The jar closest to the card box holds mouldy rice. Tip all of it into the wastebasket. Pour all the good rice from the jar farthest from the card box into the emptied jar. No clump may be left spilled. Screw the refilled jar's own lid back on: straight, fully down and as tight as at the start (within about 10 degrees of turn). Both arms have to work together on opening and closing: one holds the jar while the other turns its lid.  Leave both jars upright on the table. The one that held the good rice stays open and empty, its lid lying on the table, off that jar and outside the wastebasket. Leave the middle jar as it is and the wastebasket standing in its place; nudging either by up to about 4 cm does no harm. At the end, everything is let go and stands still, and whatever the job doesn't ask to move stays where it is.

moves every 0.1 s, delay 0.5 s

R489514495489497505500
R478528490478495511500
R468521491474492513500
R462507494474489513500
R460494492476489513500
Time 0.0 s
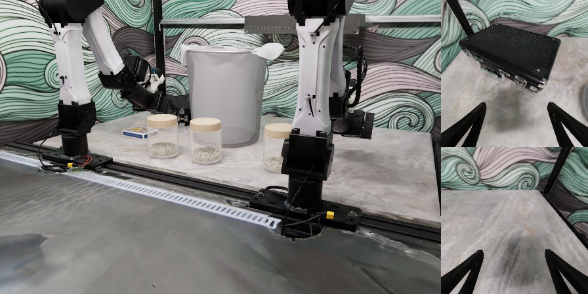C517 R588564493552542574583493445094 L448566570539551577590498456094

R459488487476489514500
R456485479476489514500
R453482473475489514500
R450480464474489514500
R449478457472489514500
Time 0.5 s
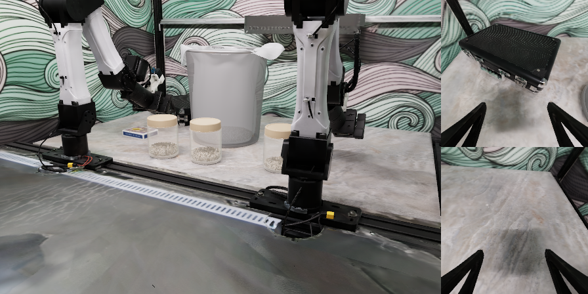C517 R580567493542562567588491454094 L448566570539551577590498456094

R449479446469489514500
R448481437466488513500
R449484428463487512500
R451486421460485510500
R459490426462485508500
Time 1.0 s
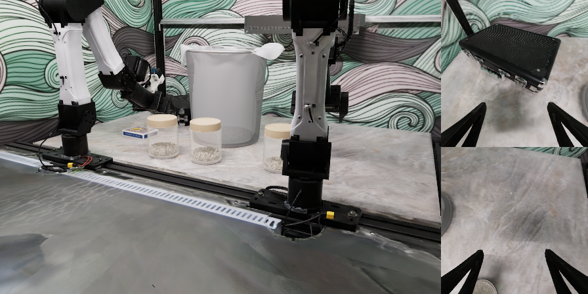C517 R566557491525578557595493468094 L448566570539551577590498456094

R466493433464486506500
R476498452472489503500
R483499468480491502500
R491498480488494501500
R495497487493497501500
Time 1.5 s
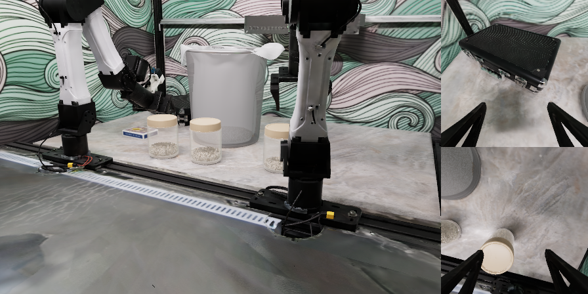C517 R546545473505596527599498490094 L448566570539551577590498456094

R497497491495498501500
R497497493496498501500
R497497494497498501500
R497497494497498501500
R498498494
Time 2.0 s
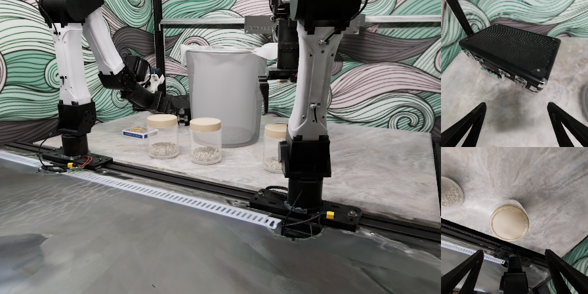C517 R539545462501600503600499502094 L448566570539551577590498456094

R499499496
R499500497
hold
hold
hold
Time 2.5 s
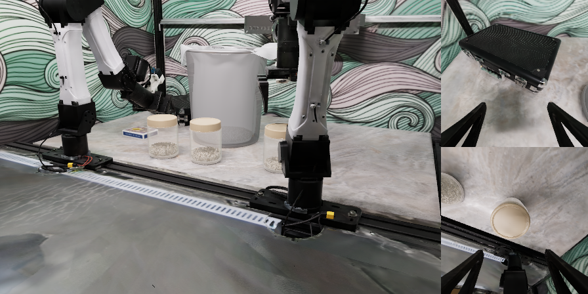C517 R538544461500600501600500503094 L448566570539551577590498456094

hold
R499509506503500500500
R497518512505500500500
R495529510504499500500
R495536507503499500500
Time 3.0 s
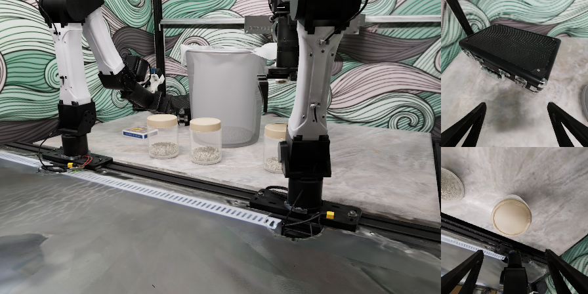C517 R538544460500600499600500504094 L448566570539551577590498456094

R496532507
R497526509502500500500
R498516515501501500500
R499512517
R501509517
R502504519501502500500
R502502516
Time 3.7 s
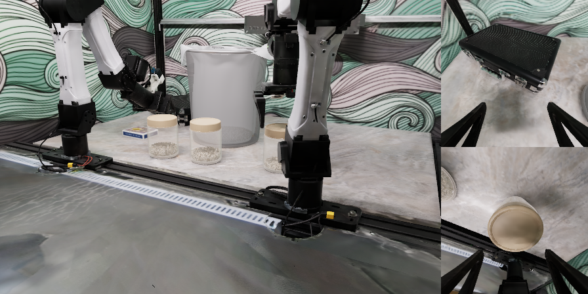C517 R536553460500600499600500507094 L448566570539551577590498456094

R501502512
R501501506
R501501505
R501501505
R501501505
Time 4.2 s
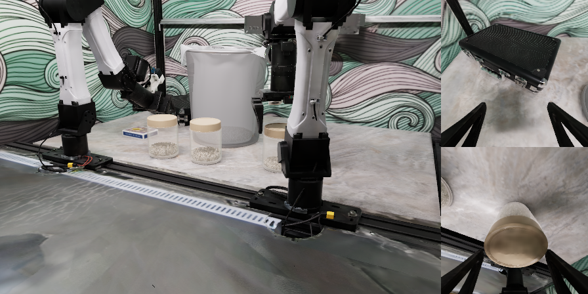C517 R536558465500600497600500508094 L448566570539551577590498456094

R501501504
R501501503
hold
hold
hold
R501500497
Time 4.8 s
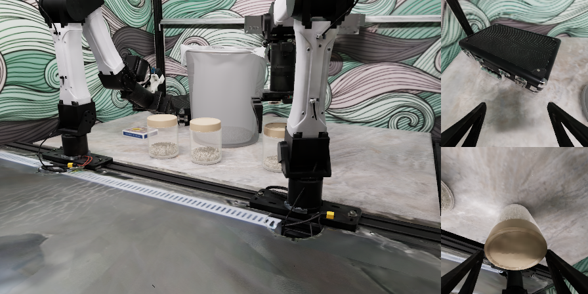C517 R536558467500600498600500508094 L448566570539551577590498456094

R500500497
R500500497
R500500498
hold
R500501503
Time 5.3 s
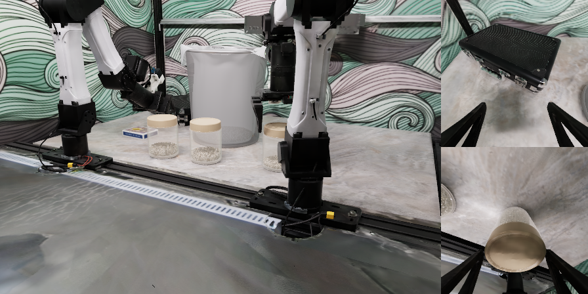C517 R536558468500600499600500507094 L448566570539551577590498456094

R500501509
R500501508
R500498507
R500497501501500500460
R500497498500500500460 L500499501
R499486497499502500460 L499490507504499500500
R499476496499504501460 L497480513508499500500
R502467501502516502460 L496460524515497500500
R504465506506527504490 L494442536521496500500
R510467508508540506490 L494420543528495500500
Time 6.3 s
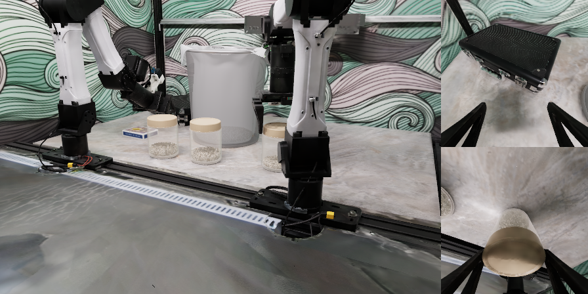C517 R536559469500600498600501507088 L448566570539551577590498456094

R513468507509549508490 L493407543531495500500
R514468507510553509490 L496400535532497501500
R514468508511554510490 L498399528532498502500
R514468508511554511490 L504400517531500503500
R515468508511554512490 L509402509530502504500
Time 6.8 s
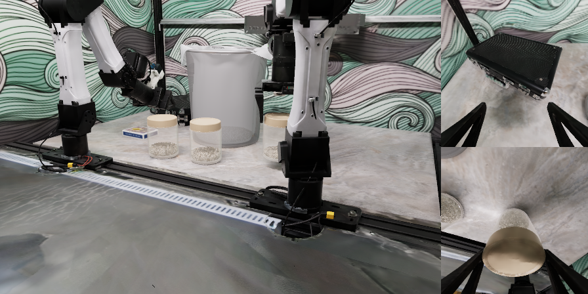C517 R537552470497600499599503490088 L447560575537544582591502458094

R516468509511554512490 L519405497529504505500
R517468510512554513490 L526406488528507506500
R517467510512554513490 L539413475526511506500
R518466510512554514490 L543418467525513507500
R519465512513553514490 L549430457522515507500
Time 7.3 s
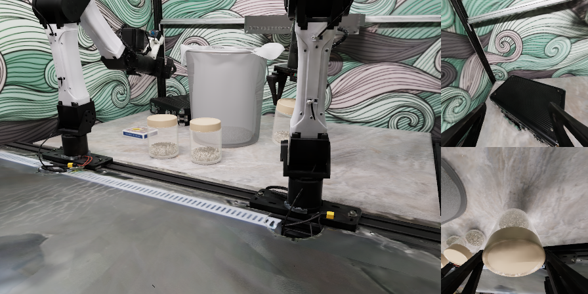C517 R544544471490599511572514432088 L448528587536513592591516462094

R520465512514553515490 L552440451519517507500
R521465511515550515490 L554452444516519508500
R522464510516548514490 L554459441515520508500
R519467510515536509490 L553467437513521508500
R516470510514526505490 L552472434512522508500
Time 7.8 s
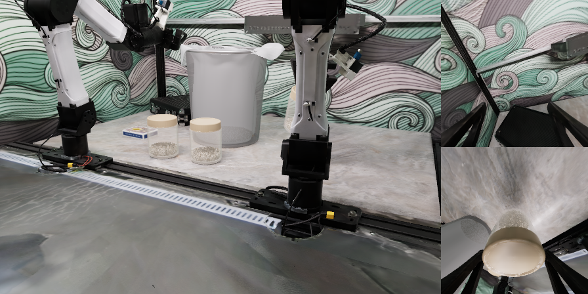C517 R552537472489596524509525404088 L460498581547487587585533459094

R509475510512514501490 L550479431511523507500
R506479510510507499490 L547483429510523507500
R503481510510503498490 L544489427509523507500
R503481510510501497490 L542492425508523506500
R503482509510500496490 L539496425507523506500
